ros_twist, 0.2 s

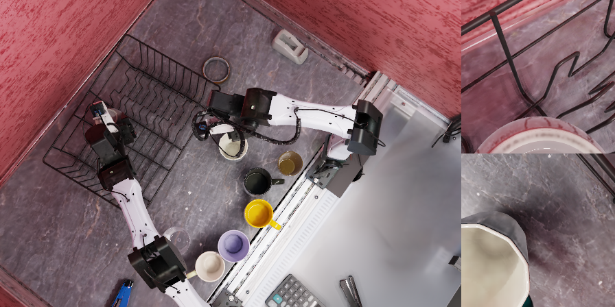R 285 -172 160, 17 12 -98, 78 -62 6, 37. L 581 15 108, 64 -44 -63, -55 -83 2, 75. Camera 138 38 1352, 9 -12 -99, -80 -60 0

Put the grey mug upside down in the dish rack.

right_twist: {linear: {x: 0.001, y: 0.001, z: -0.003}, angular: {x: -0.01, y: 0.01, z: 0.00}}
right_gripper: {position: 0.038}
left_twist: {linear: {x: -0.001, y: -0.002, z: -0.007}, angular: {x: 0.00, y: 0.00, z: 0.00}}
left_gripper: {position: 0.034}
